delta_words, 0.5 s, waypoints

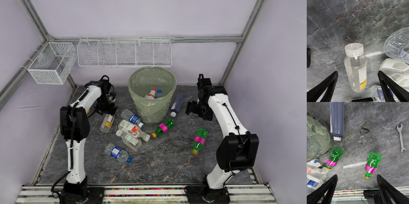R 226 702 466, -7 98 18, 96 12 -27, 89. L -284 816 550, 2 100 -5, 97 -3 -25, 85. Camera 885, 0 78 62, 100 0 0

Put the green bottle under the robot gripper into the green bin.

R right 56 down 85 near 24 tipnear 11 cw 9 tipright 3 open 1 L left 10 up 15 near 4 tipaway 2 ccw 2 tipleft 1 open 1
